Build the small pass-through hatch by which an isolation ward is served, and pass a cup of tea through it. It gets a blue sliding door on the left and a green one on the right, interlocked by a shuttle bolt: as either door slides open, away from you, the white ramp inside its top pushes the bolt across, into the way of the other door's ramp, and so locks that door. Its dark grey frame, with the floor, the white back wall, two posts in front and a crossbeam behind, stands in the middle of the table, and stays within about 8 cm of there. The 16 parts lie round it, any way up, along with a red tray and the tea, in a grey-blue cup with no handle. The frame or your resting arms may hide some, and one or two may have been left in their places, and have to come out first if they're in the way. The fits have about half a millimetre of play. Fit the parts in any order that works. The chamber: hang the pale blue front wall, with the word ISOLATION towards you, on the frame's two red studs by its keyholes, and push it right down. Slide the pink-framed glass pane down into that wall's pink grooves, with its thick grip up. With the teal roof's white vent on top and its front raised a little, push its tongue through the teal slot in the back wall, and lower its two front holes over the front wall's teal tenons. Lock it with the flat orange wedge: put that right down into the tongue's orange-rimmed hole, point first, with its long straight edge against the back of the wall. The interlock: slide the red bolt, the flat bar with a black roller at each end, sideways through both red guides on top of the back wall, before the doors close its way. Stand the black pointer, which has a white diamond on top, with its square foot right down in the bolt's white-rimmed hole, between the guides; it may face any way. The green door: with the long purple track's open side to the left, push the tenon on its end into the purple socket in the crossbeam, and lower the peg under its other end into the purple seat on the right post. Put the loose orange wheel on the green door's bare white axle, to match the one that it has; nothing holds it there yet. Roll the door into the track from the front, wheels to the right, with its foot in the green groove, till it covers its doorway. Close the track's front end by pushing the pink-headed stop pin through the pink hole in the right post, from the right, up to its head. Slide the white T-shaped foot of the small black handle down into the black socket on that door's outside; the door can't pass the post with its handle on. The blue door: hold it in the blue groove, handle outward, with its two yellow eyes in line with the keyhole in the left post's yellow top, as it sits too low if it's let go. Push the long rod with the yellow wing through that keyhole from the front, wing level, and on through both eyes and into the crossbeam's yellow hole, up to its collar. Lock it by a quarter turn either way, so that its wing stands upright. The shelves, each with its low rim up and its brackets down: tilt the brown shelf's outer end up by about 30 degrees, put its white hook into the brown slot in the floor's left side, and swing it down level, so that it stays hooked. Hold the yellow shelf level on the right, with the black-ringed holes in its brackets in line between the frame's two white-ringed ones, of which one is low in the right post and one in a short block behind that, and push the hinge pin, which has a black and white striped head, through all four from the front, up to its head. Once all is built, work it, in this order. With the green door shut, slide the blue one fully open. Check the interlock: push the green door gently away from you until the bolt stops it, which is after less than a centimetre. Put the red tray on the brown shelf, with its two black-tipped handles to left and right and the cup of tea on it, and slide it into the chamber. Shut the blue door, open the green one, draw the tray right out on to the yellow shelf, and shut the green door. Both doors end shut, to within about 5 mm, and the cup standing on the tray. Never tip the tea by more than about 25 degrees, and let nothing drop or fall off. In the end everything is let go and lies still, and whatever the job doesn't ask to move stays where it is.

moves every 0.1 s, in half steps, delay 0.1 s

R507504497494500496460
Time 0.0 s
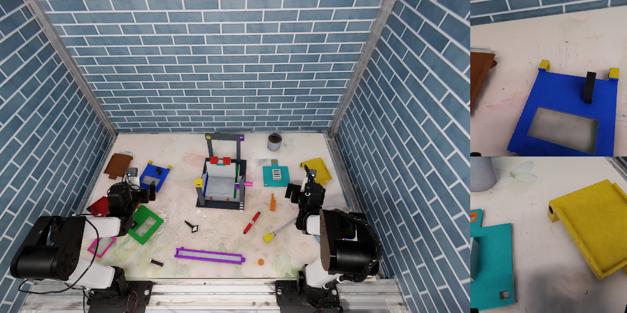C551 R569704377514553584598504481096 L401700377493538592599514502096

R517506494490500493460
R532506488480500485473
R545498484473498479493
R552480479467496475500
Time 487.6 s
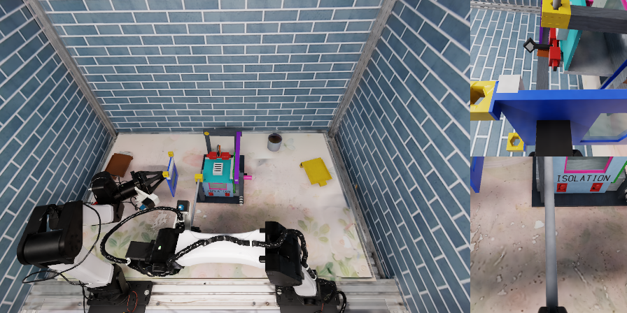C551 R463677321503576565600501495007 L431678372587504549501600490022

L524494520510504502490
L522492521512504501490
L524492520512506501490
L524494520511506500490
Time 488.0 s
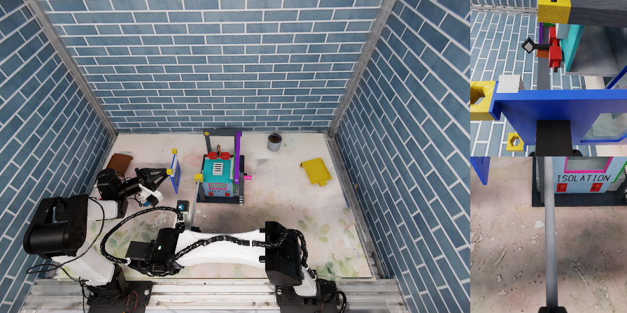C551 R463677321503576565600501495007 L433679375587504548500600493022

L524496520509506500490
L526496519511504500490
L525496517511504500490
L527496516509504500490
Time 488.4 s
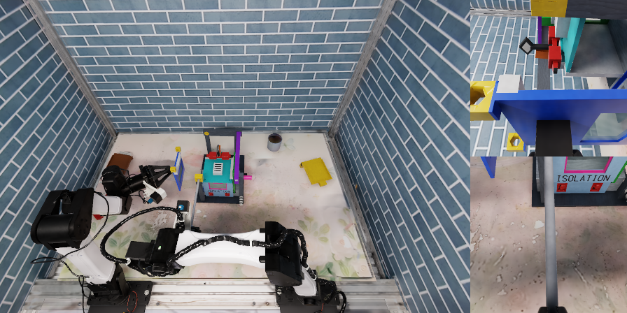C551 R463677321503576565600501495007 L436680379589503546500600495022

L529496515509504500490
L529494515509504500490
L532498512508504499490
L531500510508502499490
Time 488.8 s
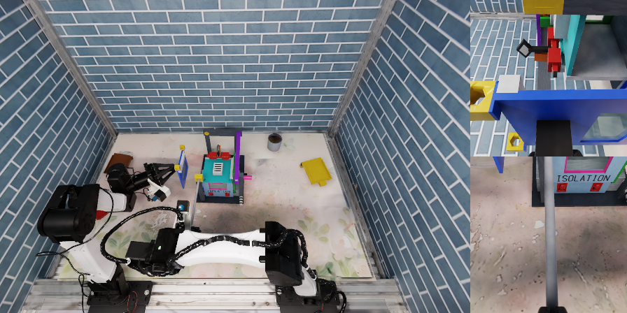C551 R463677321503576565600501495007 L439681381589502545499600497022

L534498507508502499490
L533494505508502499490
L534492502506502499490
L534492502
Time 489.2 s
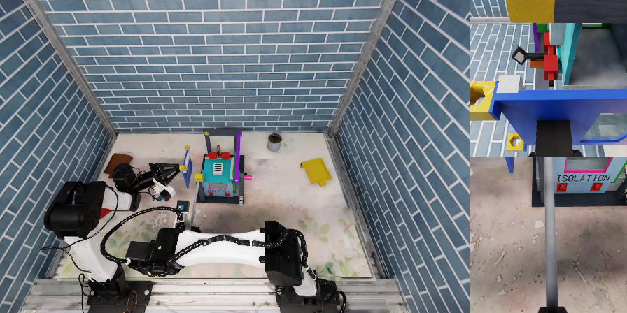C551 R463677321503576565600501495007 L443682382590501544499600498022

L533496500
L532496499
L530498499
L532498499
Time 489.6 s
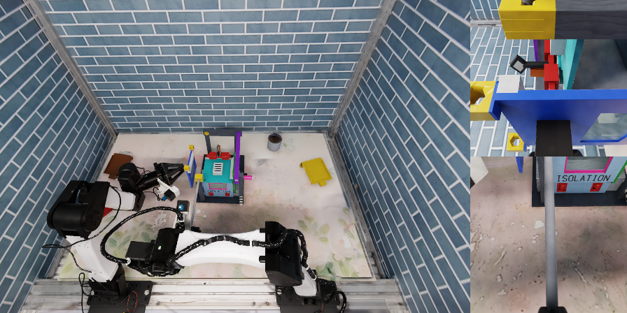C551 R463677321503576565600501495007 L448682382590502543499600498022

L530498499
L528498498
L523496498505500498490
L523494498505500498490
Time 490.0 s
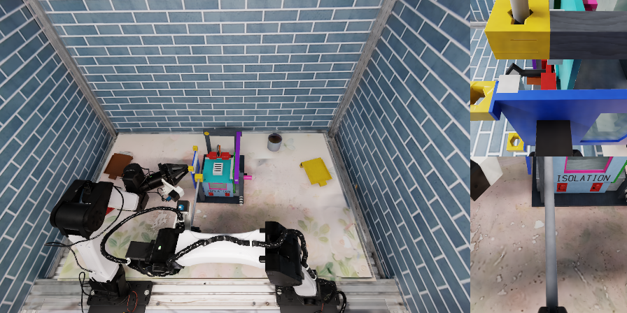C551 R463677321503576565600501495007 L451683382590502543499600498022

L525494497505500498490
L527492497505500498490
L521490497505500498490
L514492498
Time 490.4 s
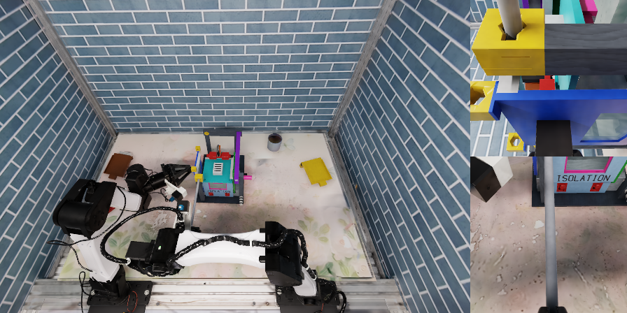C551 R463677321503576565600501495007 L454683381590502543499600498022

L508492499
L510492498
L510492498
L509492496
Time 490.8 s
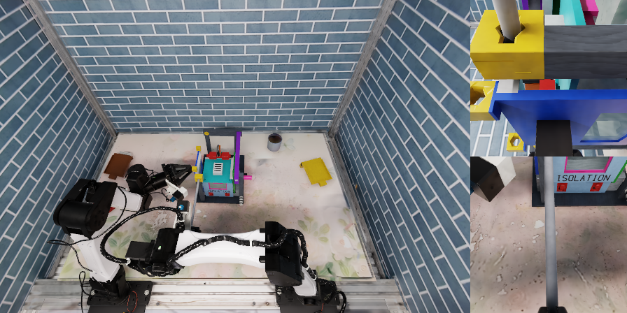C551 R463677321503576565600501495007 L454683382590501544499600499022

L507492497
L505494498
hold
hold
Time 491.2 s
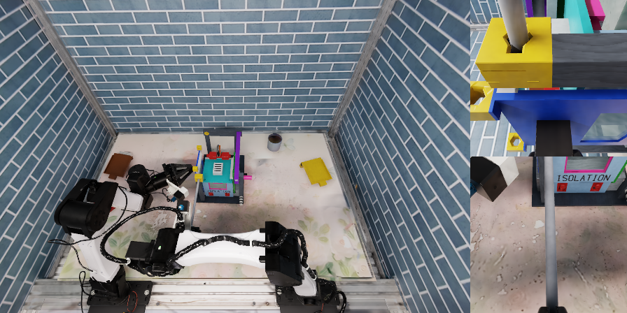C551 R463677321503576565600501495007 L455682381590500544500600501022

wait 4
L501502497
L501502497
hold
L503504497
L507506497
L509508496
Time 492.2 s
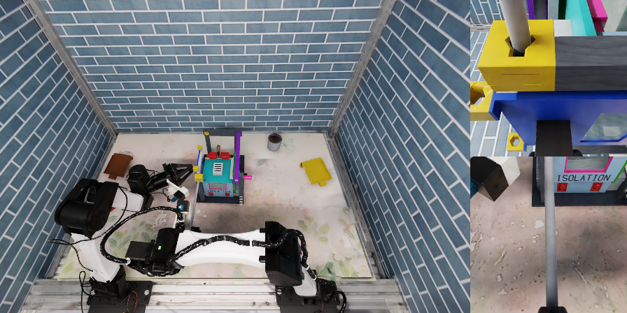C551 R463677321503576565600501495007 L456682381590500544500600501022

L511510495
L509510496
L509508496
L505506498
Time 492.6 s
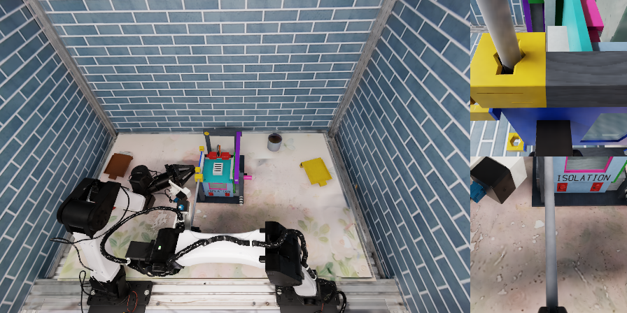C551 R463677321503576565600501495007 L458683381590500543500600500022

L503504497
L499504498
hold
L498508496
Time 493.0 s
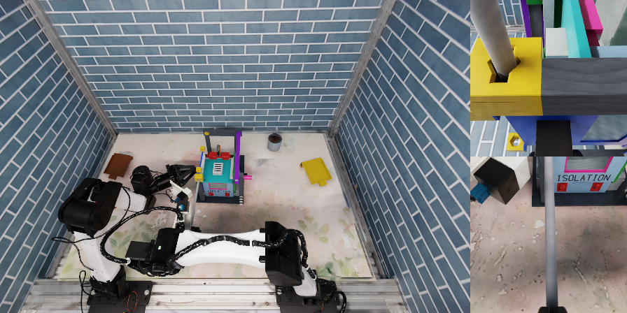C551 R463677321503576565600501495007 L458683381590500543500600500022

L498510496
L498514496
L498516496
L500516496
